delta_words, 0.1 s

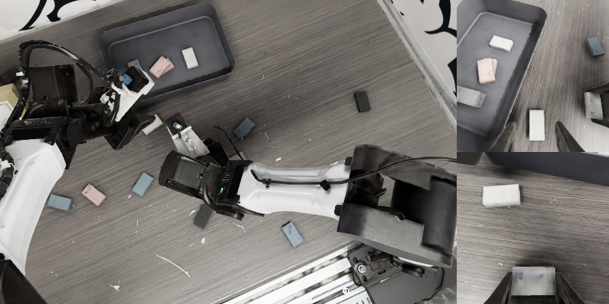R -78 743 181, -34 77 54, 84 -1 54, 41. L -169 679 249, 55 72 43, 62 0 -78, 40. Camera 760, 0 97 24, 100 0 0

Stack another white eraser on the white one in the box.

R left 1 up 17 ccw 1 close 10 L right 1 down 37 near 6 tipnear 2 cw 1 tipleft 2 open 1
